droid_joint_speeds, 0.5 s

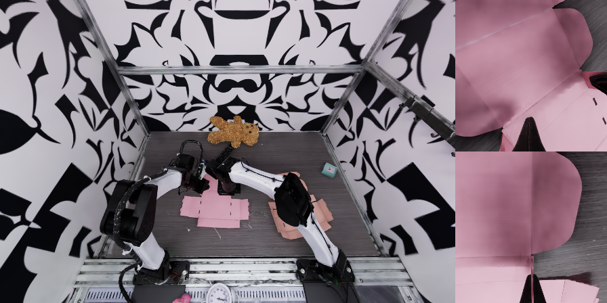R joints 52 137 117 -70 9 55, 313 42 31, 11 -10 -99, -7 -99 10, 1. L joints -12 101 56 -24 27 15, 338 156 39, 19 -51 -84, -55 -76 34, 0. Camera -48 65 802, 62 -1 -78, -1 -100 0

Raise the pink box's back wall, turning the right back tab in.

[0.05, -0.11, -0.21, 0.17, 0.12, 0.05, 1.00, 0.05, 0.36, 0.29, 0.06, 0.02, 0.08, 1.00]
